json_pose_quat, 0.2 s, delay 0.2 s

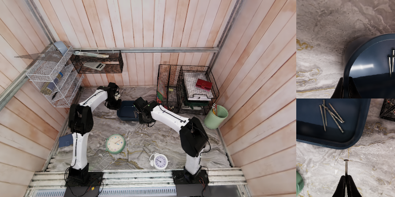R 317 -54 115, 30 7 -95, 12 -99 -4, 2. L 460 161 55, 11 -19 -98, -7 -98 18, 5. Camera -119 -63 882, 63 -1 -77, -2 -100 -1
{"right": {"position": [0.317, -0.054, 0.115], "rotation": [0.029, -0.986, -0.058, -0.154], "gripper": 0.002}, "left": {"position": [0.460, 0.161, 0.055], "rotation": [0.093, 0.993, -0.028, 0.060], "gripper": 0.005}}

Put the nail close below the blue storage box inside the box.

{"right": {"position": [0.366, -0.023, 0.109], "rotation": [0.049, -0.985, -0.077, -0.149], "gripper": 0.000}, "left": {"position": [0.459, 0.161, 0.051], "rotation": [0.086, 0.994, -0.021, 0.056], "gripper": 0.000}}
